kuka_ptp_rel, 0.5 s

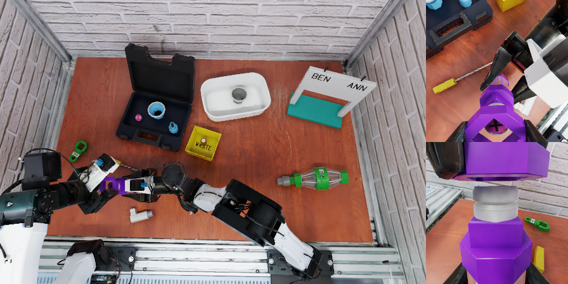R joints 60 132 68 57 -32 -15, 211 236 96, -3 99 -12, 98 5 18, 46. L joints 9 55 54 -71 26 49, 196 260 184, 33 -38 -86, -72 -70 4, 54. Camera 67 -30 911, 34 0 -94, 2 -100 1

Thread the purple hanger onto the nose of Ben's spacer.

R: GRIP(0.8)
L: PTP_REL {A1 -0.85, A2 -0.18, A3 -0.89, A4 1.05, A5 -0.25, A6 -0.88}
L: GRIP(13.4)
